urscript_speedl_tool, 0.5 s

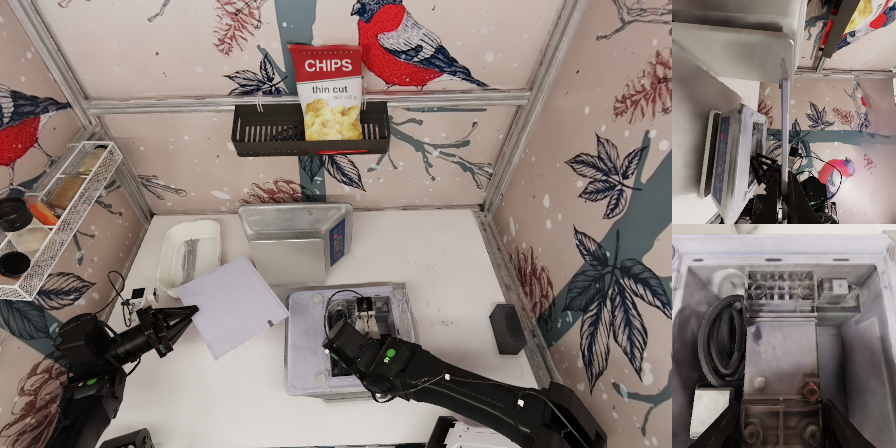R 55 783 342, -4 78 62, 100 -1 7, 57. L -306 679 366, 79 8 61, 6 -100 6, 4. Camera 900, -1 74 67, 100 1 0

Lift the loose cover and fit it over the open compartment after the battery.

speedl(in_tool([-0.051, -0.140, -0.026, 0.02, -0.02, 0.06]), a=5) # right
rq_move(208) # right
speedl(in_tool([0.000, 0.000, 0.000, 0.00, 0.00, 0.00]), a=5) # left
rq_move(255) # left
